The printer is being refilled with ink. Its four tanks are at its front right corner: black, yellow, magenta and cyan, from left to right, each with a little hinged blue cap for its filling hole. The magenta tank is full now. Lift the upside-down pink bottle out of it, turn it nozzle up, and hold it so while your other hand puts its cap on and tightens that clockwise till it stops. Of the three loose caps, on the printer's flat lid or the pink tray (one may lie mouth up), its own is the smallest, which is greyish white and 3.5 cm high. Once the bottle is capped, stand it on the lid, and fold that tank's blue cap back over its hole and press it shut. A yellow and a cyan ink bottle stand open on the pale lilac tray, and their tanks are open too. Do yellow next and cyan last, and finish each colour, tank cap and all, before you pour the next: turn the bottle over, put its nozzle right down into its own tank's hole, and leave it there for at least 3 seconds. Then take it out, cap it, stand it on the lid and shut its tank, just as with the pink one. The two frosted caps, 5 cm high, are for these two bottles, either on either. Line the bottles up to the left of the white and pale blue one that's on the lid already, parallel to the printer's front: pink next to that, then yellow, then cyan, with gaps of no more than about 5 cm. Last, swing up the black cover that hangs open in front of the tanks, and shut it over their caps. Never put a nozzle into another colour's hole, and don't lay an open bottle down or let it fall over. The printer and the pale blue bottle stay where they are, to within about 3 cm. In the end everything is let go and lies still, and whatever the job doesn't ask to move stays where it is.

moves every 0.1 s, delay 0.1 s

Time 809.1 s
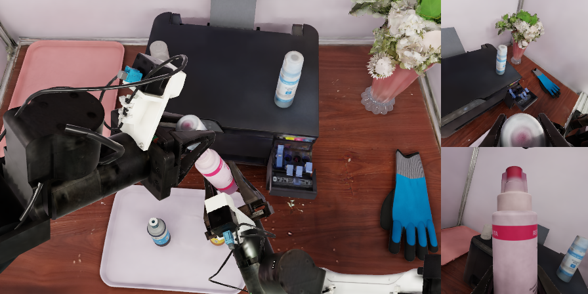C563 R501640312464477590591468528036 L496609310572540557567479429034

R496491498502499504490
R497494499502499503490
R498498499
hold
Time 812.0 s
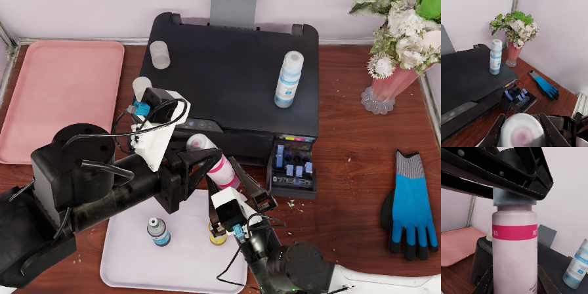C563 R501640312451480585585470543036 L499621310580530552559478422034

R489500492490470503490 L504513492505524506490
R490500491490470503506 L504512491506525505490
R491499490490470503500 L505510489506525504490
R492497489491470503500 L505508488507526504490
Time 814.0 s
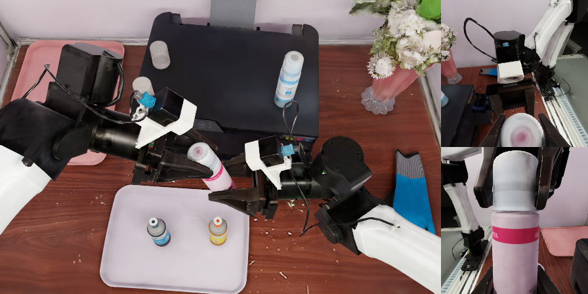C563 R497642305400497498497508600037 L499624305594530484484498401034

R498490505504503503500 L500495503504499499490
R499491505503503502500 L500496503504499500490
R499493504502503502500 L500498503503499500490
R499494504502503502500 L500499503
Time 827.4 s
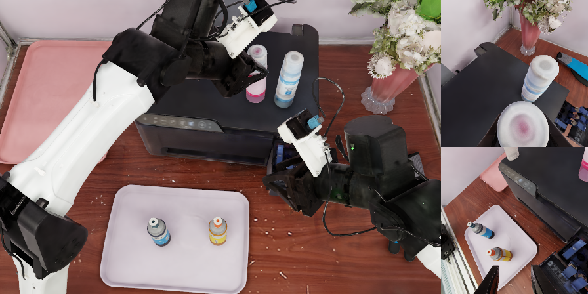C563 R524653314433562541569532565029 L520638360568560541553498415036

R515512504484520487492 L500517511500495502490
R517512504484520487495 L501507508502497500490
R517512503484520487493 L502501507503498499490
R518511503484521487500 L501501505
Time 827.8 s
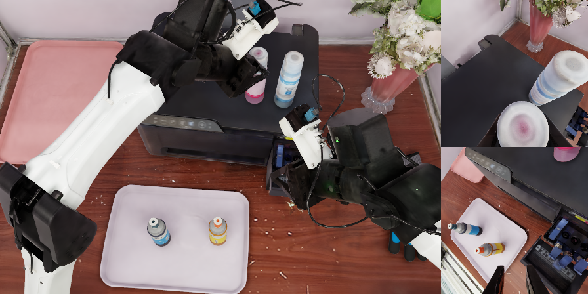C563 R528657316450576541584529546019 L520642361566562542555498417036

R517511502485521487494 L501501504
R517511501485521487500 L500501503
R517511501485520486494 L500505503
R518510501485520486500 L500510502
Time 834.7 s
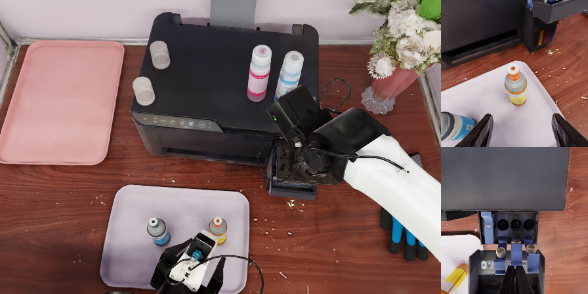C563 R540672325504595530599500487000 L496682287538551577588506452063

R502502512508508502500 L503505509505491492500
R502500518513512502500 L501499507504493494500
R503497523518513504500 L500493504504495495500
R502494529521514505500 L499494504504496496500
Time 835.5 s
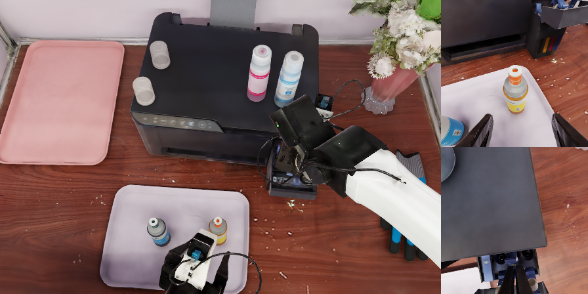C563 R542675334508585551595509470000 L497683289537545581591501459063

R498494514507503502500 L498500501
R500498507503502501500
R500500503
R500502501
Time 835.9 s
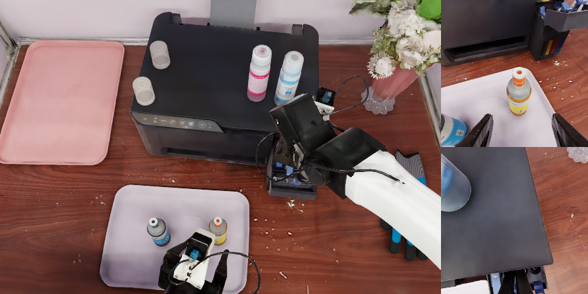C563 R542673338507582557594514469000 L497683289535545582592501460063

R501507501
R501510500
R501515500
R500517500
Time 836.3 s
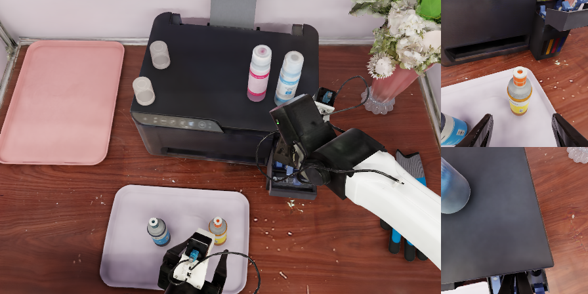C563 R542674338507581558594514468000 L496683289535545582592501460063

R500519499
R500519499
R500521498
R500524498497499499500
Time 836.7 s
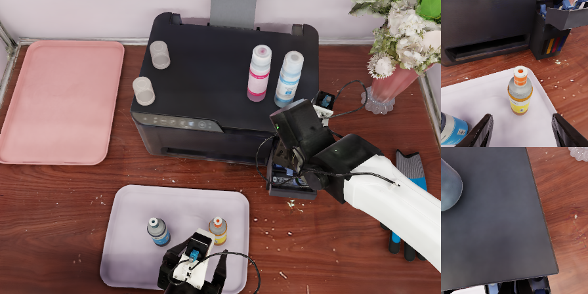C563 R542676338507580559594515468000 L496683289535545582592502460063

R500524498496499499500
R500524499495499498500
R500524498495499498500
R500524498495499498500
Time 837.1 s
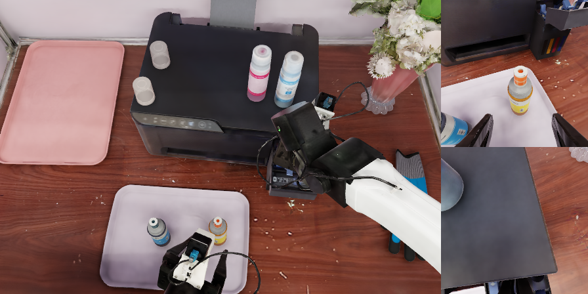C563 R542676338506579560593517469000 L496683289535545582592502460063

R500524498495499498500
R500524498494499498500
R500515499494499498500
R500507498494499497500
R500493495494499497500
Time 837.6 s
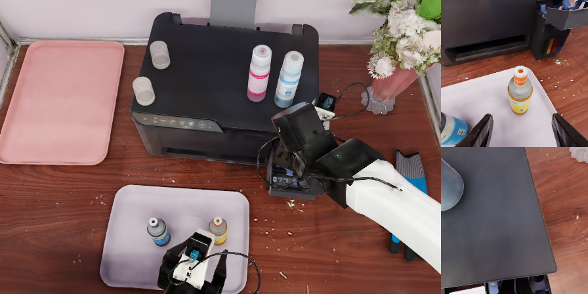C563 R542676338506580560594516469000 L496683289535545582592502460063

R500478492494499497500
R500473490496499498500
R508473483498495495500
R517479476499491491500
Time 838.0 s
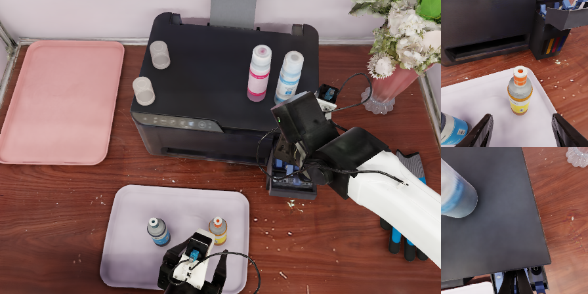C563 R542669338507581559594515468000 L496683289535545582592501460063

R518481476501490491500
R519487478501489490500
R517494482499490489500
R515498484498490489500
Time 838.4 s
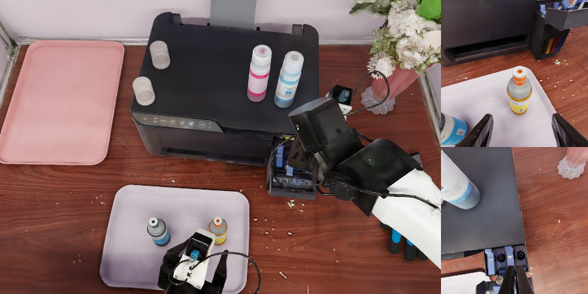C563 R547663332507577563597511477000 L496683289535545582592501460063

R513498487499492490500
R512498488499493492500
R509499491499494494500
R508499492499495494500
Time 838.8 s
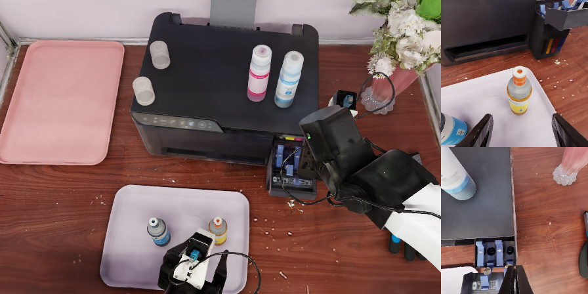C563 R550661329507576565598505483000 L497683289535545582592501460063

R508500492498495494500
R508499491499495494500
R509499490499495494500
R508500492498496495500
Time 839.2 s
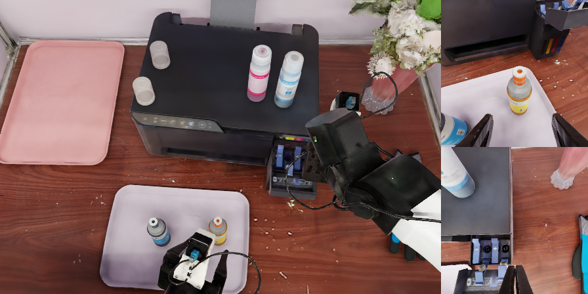C563 R552660328508575566599502486000 L497683289535545582592501460063

R506501494498497496500
R503503496498497497500
R502503496498498498500
R502503496498498498500
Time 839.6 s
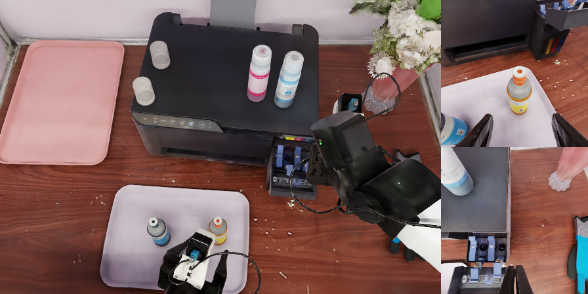C563 R553660327508575566599500488000 L497683289535545582592501460063

R501501496498498499500
R501501496
R501502497
R500501498
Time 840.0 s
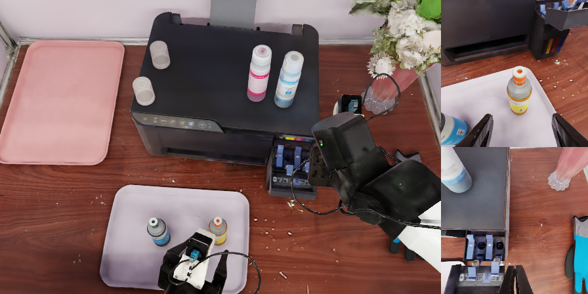C563 R553660327509575565599498488000 L497683289535545582592501460063

R499501499
R498501499
hold
hold
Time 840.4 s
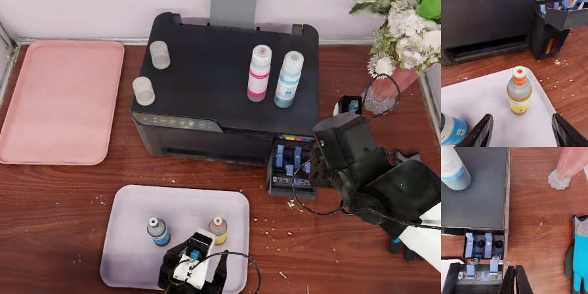C563 R553660326508576565599498489000 L497683289535545582592501460063

hold
hold
hold
L502501506
L505502512
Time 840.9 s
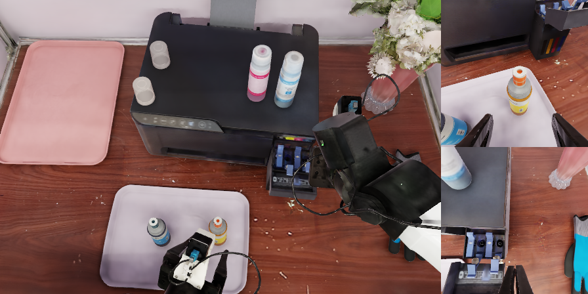C563 R553660326508576565599499489000 L497683289535545582592501460063

L509503522
L511503528
L512501525
L514498520501503498500
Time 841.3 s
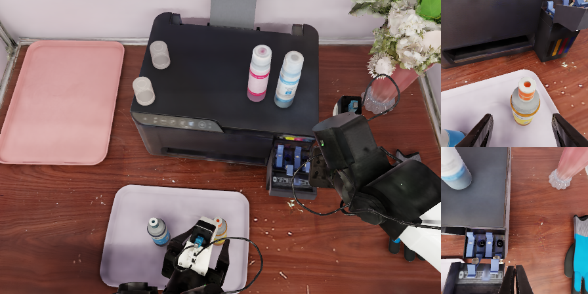C563 R553660326508576565599499489000 L498686297532547582592503462063

L514497516501503498500
L511496513501503498500
L508497508501502498482
L505497503501502498482
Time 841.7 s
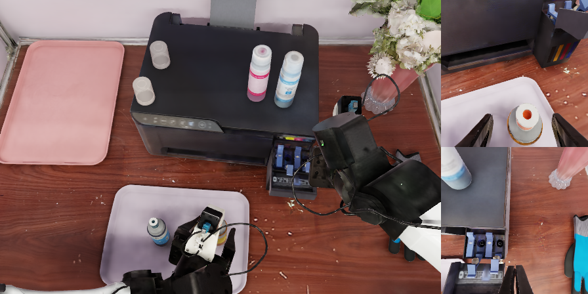C563 R553660326508576565599499489000 L500686301534546582592502460055

L503497502501501499490
L502498502
L501498502
L501499502
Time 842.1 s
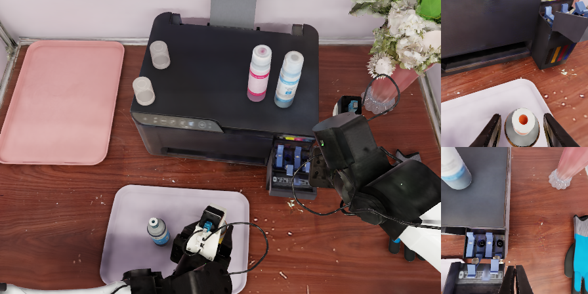C563 R553660326508576565599499489000 L501685301535546582591502459045

L501499501500500499471
L500500501500500499470
L499501500500500500483
L497502500500500501484
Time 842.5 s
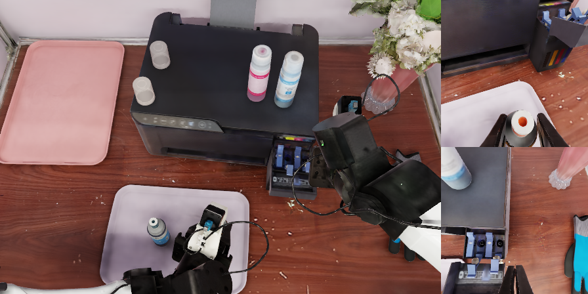C563 R553660326508576565599499489000 L502685301536545582591500459032

L497502500500500501484
L497502500500500501484
L497497500
L498492499
L498486499
L499482499
L500482500
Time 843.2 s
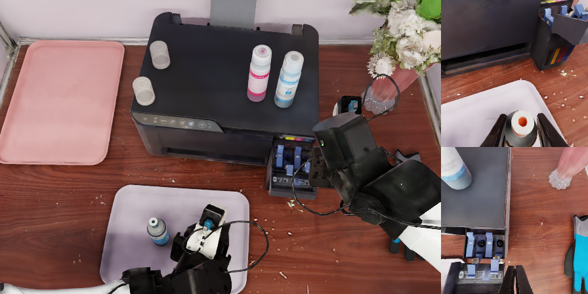C563 R553660326508576565599499489000 L501684301535546581591503459032

L502484500
L502488500
L502489500
L503488501
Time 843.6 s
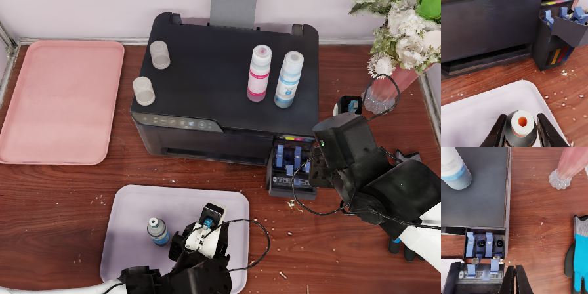C563 R553660326508576565599499489000 L500683301535547581591504459032

L504488501501499497490
L504489501501499497490
L502492500
L500497499
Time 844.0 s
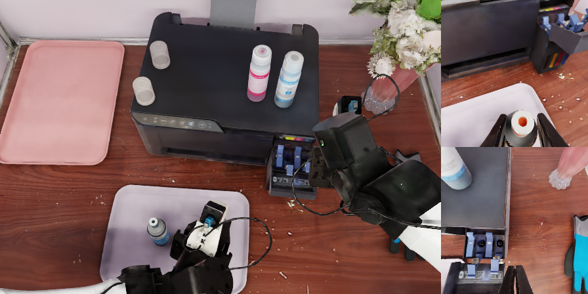C563 R553660326508576565599499489000 L502680301536546581591502459032

L499499499
hold
hold
hold
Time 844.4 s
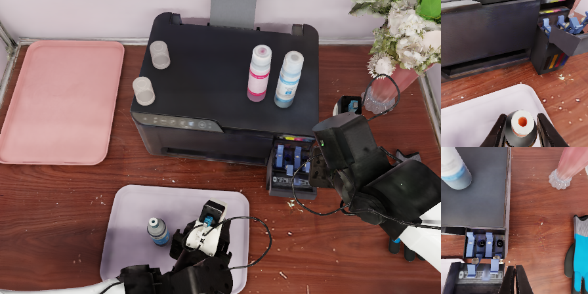C563 R553660326508576565599499489000 L501680301535546582591502460032

hold
hold
hold
R499498501501497500514
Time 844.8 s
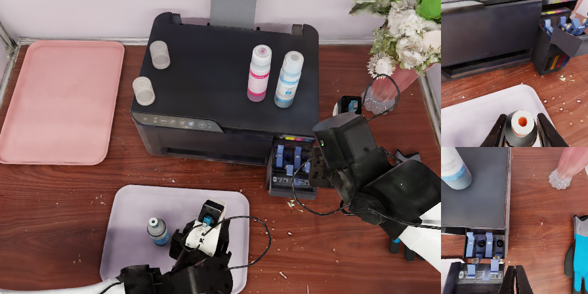C563 R553660326508576565599499489000 L501680302535545582592502460032

R498496501502494501507
R496493501505487503508
R494490500507481505500
R492489499508476505511 L500491501
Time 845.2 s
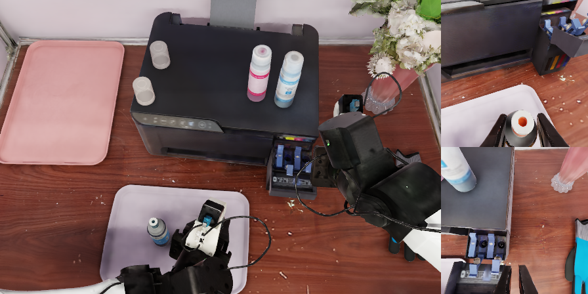C563 R554659327502574568600501496010 L501680302535545582592502460032

R487486501509472506508 L500481501500501499490
R484488502508472505512 L500468506500503498490
R483490501507473505509 L499460510500505497490
R482491500507475504505 L499462512500506498490
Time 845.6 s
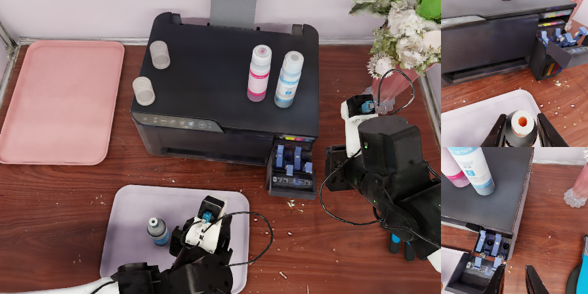C563 R553655327484568572598506516025 L502671303537543582591498460032

R484492499507476504508 L498466517500509498490
R484491499507476504508 L500471518500512499490
R485490499507477505505 L501470521500514498490
R486492498506481504500 L505478512500513498490
